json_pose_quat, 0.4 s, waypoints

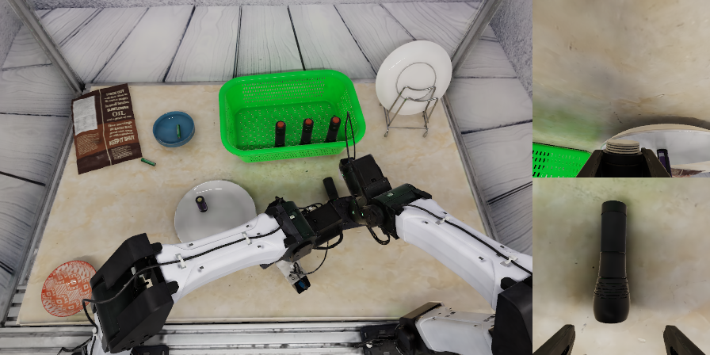R 282 -217 63, 39 4 -92, 12 -99 1, 70. L 225 -21 68, 37 18 -91, -50 87 -3, 25. Camera -24 -5 800, 49 -3 -87, -8 -100 -1
{"right": {"position": [0.282, -0.217, 0.063], "rotation": [0.007, -0.978, -0.059, -0.201], "gripper": 0.070}, "left": {"position": [0.225, -0.021, 0.068], "rotation": [0.207, -0.254, 0.944, 0.041], "gripper": 0.025}}

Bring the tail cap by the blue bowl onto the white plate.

{"right": {"position": [0.300, -0.204, 0.041], "rotation": [0.028, -0.930, -0.049, -0.363]}, "left": {"position": [0.225, -0.020, 0.025], "rotation": [0.206, -0.253, 0.944, 0.050], "gripper": 0.000}}
